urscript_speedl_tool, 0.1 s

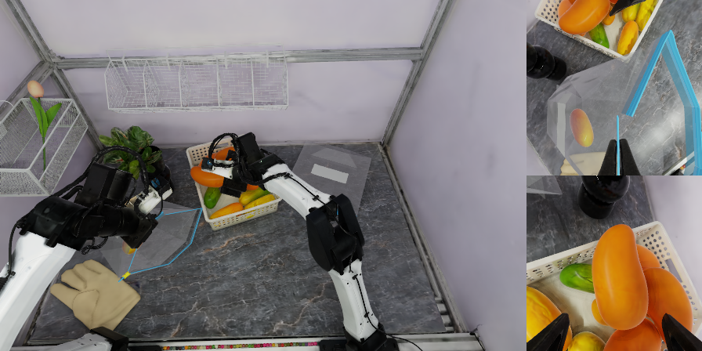R -124 728 596, -59 68 44, 16 -43 89, 88. L -268 615 360, 21 86 47, 75 16 -64, 1. Camera 875, 0 77 63, 100 1 0

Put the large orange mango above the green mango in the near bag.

speedl(in_tool([0.002, 0.024, 0.045, 0.00, 0.04, -0.21]), a=5) # right
rq_move(1) # right
speedl(in_tool([0.000, 0.000, 0.000, 0.00, 0.00, 0.00]), a=5) # left
rq_move(255) # left
